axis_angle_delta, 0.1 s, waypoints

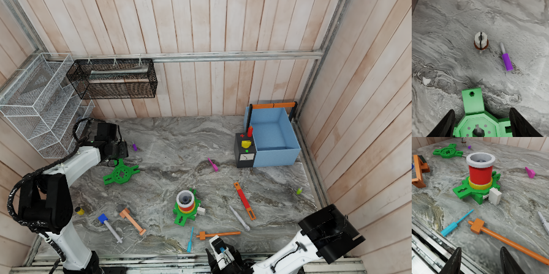R 73 -104 76, 77 47 -43, 52 -86 0, 47. L 465 304 106, 55 17 -82, 24 -97 -4, 63. Camera -115 -96 903, 63 1 -78, -2 -100 -3

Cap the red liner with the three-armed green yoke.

right position: 0.0 0.0 0.0; rotation: -0.94 0.34 0.09 0.3; gripper: 4.7
left position: 1.7 2.5 -4.0; rotation: -0.11 -0.63 0.77 9.7; gripper: 6.2
